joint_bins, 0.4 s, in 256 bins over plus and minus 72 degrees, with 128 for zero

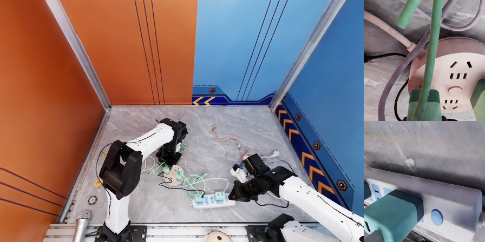R joints 25 64 34 -51 -30 26, 131 -151 71, -7 52 -85, 1 -85 -52, 0. L joints -32 115 91 -80 2 -7, 267 127 76, -22 10 -97, -42 -91 0, 25. Camera -56 58 793, 65 0 -76, 0 -100 0

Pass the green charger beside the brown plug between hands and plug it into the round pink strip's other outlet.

128 128 128 128 128 128 0 128 129 126 132 128 128 0
